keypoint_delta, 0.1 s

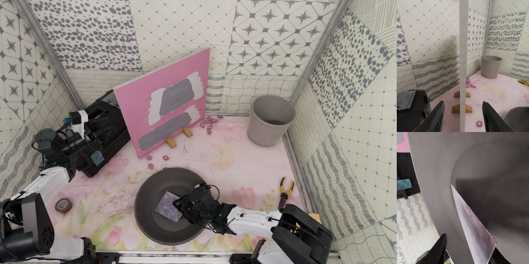R -50 839 289, -69 64 33, 54 77 -35, 46. L -311 599 504, 76 -7 64, 65 0 -76, 52. Camera 903, 3 78 62, 100 -3 0

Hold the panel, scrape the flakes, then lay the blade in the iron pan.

R513492491509522495524518487 L500500500503500497497500504
